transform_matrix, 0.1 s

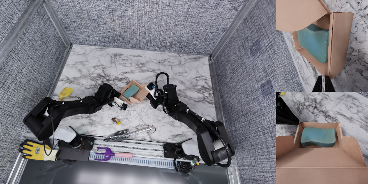R 292 -84 110, 45 71 -54, 84 -54 -1, 4. L 307 97 59, 61 -41 -67, -56 37 -74, 6. Camera -106 -50 915, 46 3 -89, 9 -100 2
right matrix: 0.304 0.839 0.451 0.292 0.451 -0.544 0.708 -0.084 0.840 -0.012 -0.543 0.110; gripper: 0.004
left matrix: -0.558 -0.559 0.614 0.307 -0.830 0.373 -0.415 0.097 0.003 -0.740 -0.672 0.059; gripper: 0.006

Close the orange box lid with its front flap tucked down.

right matrix: 0.298 0.837 0.459 0.295 0.444 -0.547 0.710 -0.083 0.845 -0.008 -0.534 0.115; gripper: 0.003
left matrix: -0.552 -0.563 0.615 0.307 -0.834 0.369 -0.410 0.095 0.003 -0.739 -0.674 0.054; gripper: 0.005
